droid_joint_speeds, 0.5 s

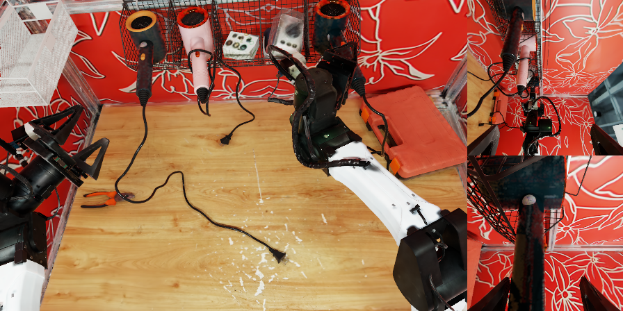R joints 29 116 101 16 61 -89, 550 -183 351, 83 -55 1, -2 0 100, 71. L joints 22 64 62 3 54 -91, 352 300 410, 85 -53 0, 0 1 100, 94. Camera 14 -15 860, 52 11 -85, 4 -99 -10

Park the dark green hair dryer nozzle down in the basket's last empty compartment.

[0.00, 0.00, 0.01, 0.00, 0.00, 0.00, 0.11, 0.00, 0.00, 0.00, 0.00, 0.00, 0.00, 0.02]
